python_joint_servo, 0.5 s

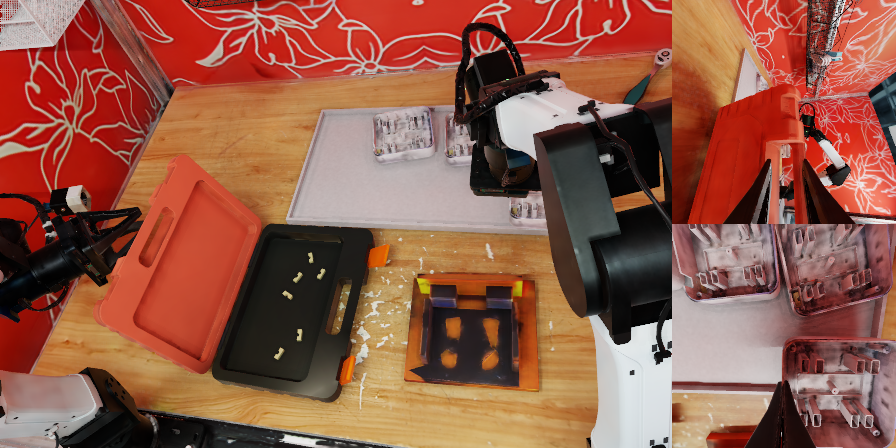R joints 20 112 80 -42 5 20, 408 -185 62, 30 0 -95, -4 -100 -1, 2. L joints 44 70 36 -44 82 -3, 250 309 195, 70 -71 -13, -1 -19 98, 32. Camera -92 -191 705, 53 32 -79, 19 -95 -26
right.servo_j([0.341, 1.947, 1.394, -0.729, 0.095, 0.343])
right.gripper.move(0.002)
left.servo_j([0.766, 1.217, 0.627, -0.772, 1.432, -0.061])
left.gripper.move(0.032)

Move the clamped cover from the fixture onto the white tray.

right.servo_j([0.335, 1.951, 1.412, -0.719, 0.106, 0.324])
right.gripper.move(0.000)
